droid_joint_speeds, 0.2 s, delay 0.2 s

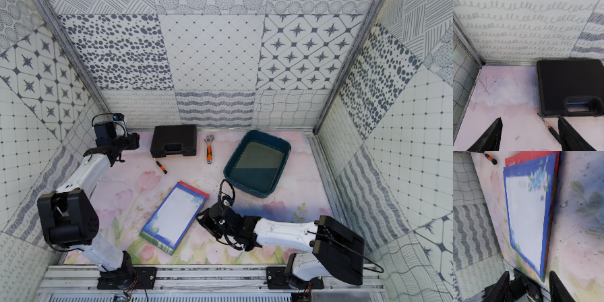R joints 62 79 37 5 1 89, 177 38 103, 36 70 -61, -29 -54 -79, 44. L joints 8 97 77 -12 4 4, 508 365 210, 84 3 -55, 4 -100 0, 58. Camera -110 -59 890, 62 0 -78, 0 -100 0

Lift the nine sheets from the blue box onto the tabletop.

[0.00, 0.00, 0.00, -0.01, 0.00, 0.00, 0.52, 0.00, 0.00, 0.00, 0.00, 0.00, 0.00, 0.38]
